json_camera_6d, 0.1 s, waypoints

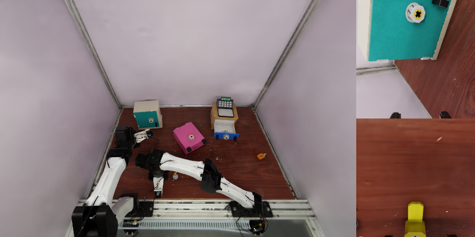R -101 337 800, 0 65 76, -100 3 -2, 43. L -248 86 818, -3 -28 96, 30 91 28, 35. Camera 873, -2 -64 -77
{"right": {"position": [-0.101, 0.337, 0.800], "rotation": [0.033, 0.763, -0.646, -0.999, 0.026, -0.021], "gripper": 0.043}, "left": {"position": [-0.248, 0.086, 0.818], "rotation": [0.954, -0.294, -0.053, 0.297, 0.913, 0.280], "gripper": 0.035}}

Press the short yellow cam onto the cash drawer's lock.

{"right": {"position": [-0.097, 0.334, 0.795], "rotation": [0.043, 0.759, -0.649, -0.999, 0.040, -0.019], "gripper": 0.043}, "left": {"position": [-0.247, 0.087, 0.818], "rotation": [0.954, -0.296, -0.054, 0.299, 0.914, 0.273], "gripper": 0.035}}
